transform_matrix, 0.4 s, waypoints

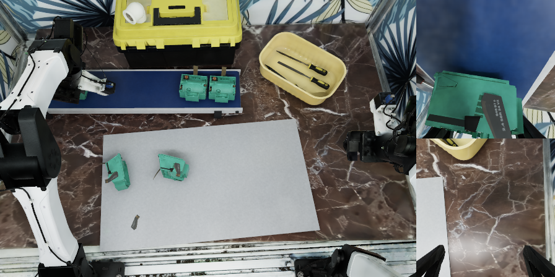R 282 -375 149, 44 -1 -90, -1 -100 1, 92. L 488 384 84, 22 39 -90, -98 10 -20, 68. Camera -4 6 871, 39 -1 -92, -2 -100 0
right matrix: 0.900 -0.010 0.436 0.282 -0.007 -1.000 -0.010 -0.375 0.436 0.006 -0.900 0.149; gripper: 0.092
left matrix: -0.012 -0.976 0.219 0.488 -0.917 0.098 0.387 0.384 -0.399 -0.196 -0.896 0.084; gripper: 0.068

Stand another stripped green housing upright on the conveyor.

right gripper: 0.093
left matrix: -0.015 -0.976 0.219 0.487 -0.918 0.100 0.384 0.383 -0.396 -0.195 -0.897 0.084; gripper: 0.057
